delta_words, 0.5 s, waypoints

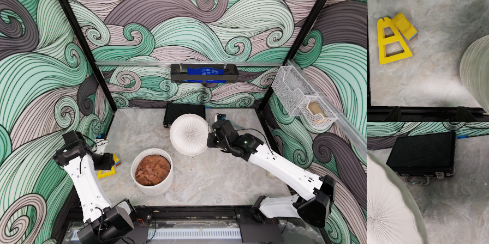R 141 635 434, -25 70 67, 96 24 11, 2. L -339 655 306, 1 94 33, 100 -2 3, 55. Camera 885, 1 77 64, 100 -1 0

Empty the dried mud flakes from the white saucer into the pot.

R right 25 down 67 away 12 tipnear 15 ccw 1 tipleft 7 close 2 L right 0 tipaway 0 close 1
